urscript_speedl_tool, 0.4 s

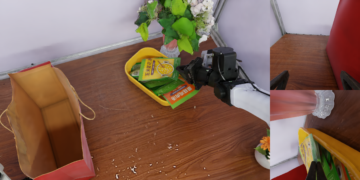R 160 680 434, -61 54 58, 43 84 -32, 5. L -357 661 105, -33 20 92, 94 -4 34, 93. Camera 774, -1 89 46, 100 1 0

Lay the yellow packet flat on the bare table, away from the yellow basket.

speedl(in_tool([-0.032, -0.047, -0.083, 0.37, 0.06, 0.01]), a=5) # right
rq_move(253) # right
speedl(in_tool([0.000, 0.000, 0.000, 0.00, 0.00, 0.00]), a=5) # left
rq_move(0) # left
